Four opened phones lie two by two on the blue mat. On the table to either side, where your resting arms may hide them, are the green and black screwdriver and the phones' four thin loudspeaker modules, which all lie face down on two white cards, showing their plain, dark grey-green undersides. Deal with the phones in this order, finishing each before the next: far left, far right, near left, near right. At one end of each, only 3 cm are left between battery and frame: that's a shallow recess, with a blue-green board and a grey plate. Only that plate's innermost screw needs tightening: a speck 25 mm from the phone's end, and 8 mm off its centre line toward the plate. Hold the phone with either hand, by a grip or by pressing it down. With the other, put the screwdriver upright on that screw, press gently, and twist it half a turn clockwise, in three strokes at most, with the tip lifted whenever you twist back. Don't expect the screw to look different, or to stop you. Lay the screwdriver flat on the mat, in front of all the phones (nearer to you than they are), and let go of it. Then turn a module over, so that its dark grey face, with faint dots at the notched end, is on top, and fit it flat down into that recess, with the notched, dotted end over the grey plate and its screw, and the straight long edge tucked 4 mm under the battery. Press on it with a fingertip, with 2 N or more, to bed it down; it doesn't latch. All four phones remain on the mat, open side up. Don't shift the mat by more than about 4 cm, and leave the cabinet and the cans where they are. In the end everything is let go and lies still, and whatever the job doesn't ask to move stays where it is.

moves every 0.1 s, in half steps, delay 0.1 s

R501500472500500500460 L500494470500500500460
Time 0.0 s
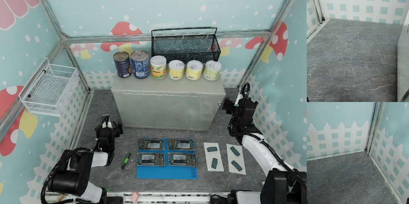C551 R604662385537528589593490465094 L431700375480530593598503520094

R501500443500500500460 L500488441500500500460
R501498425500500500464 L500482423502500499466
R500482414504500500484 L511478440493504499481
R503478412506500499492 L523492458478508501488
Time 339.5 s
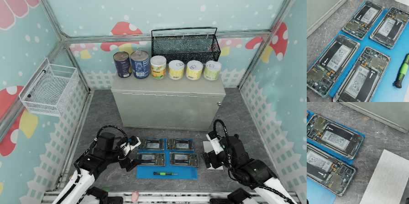C551 R560686327475577559592500539093 L476689325570562536546500411092

hold
hold
hold
hold
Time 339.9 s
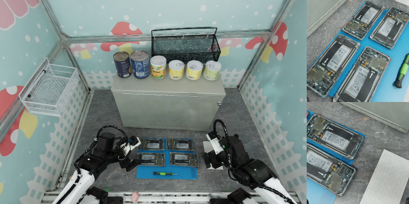C551 R560686327475577559592500539093 L476689325570562536546500411092

hold
hold
hold
hold
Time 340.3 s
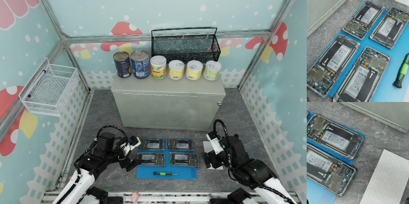C551 R560686327475577559592500539093 L476689325570562536546500411092

done
